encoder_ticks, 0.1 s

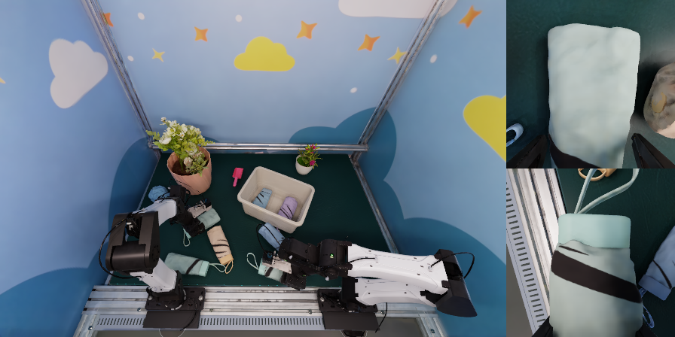R joints 75 62 46 -51 -1 -2, 61 -73 124, 8 37 -92, 97 -24 -1, 49. L joints 5 91 45 -33 16 50, 283 279 24, 20 -26 -94, -74 -67 3, 82. Camera -140 40 882, 66 -1 -75, 1 -100 1
2898,2748,2568,1465,2032,2026,49,2102,3083,2563,1667,2236,2621,82

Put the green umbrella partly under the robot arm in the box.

2837,2767,2629,1418,2051,2069,6,2083,3096,2559,1709,2225,2591,83
